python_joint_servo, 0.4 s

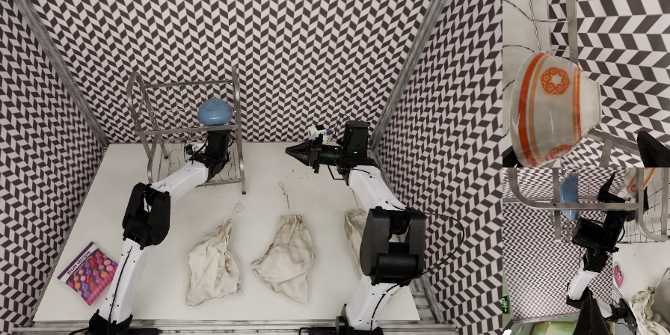R joints -3 103 80 -2 -77 66, 441 -165 287, 26 96 -11, -5 -10 -99, 0. L joints -28 143 119 -3 -28 -105, 640 68 134, 91 7 -41, 40 6 91, 89. Camera -112 -52 889, 63 0 -78, -1 -100 -1
right.servo_j([-0.058, 1.793, 1.393, -0.033, -1.350, 1.154])
right.gripper.move(0.000)
left.servo_j([-0.481, 2.491, 2.084, -0.057, -0.497, -1.828])
left.gripper.move(0.089)

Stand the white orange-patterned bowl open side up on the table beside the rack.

left.servo_j([-0.461, 2.575, 2.128, 0.010, -0.501, -1.769])
left.gripper.move(0.048)
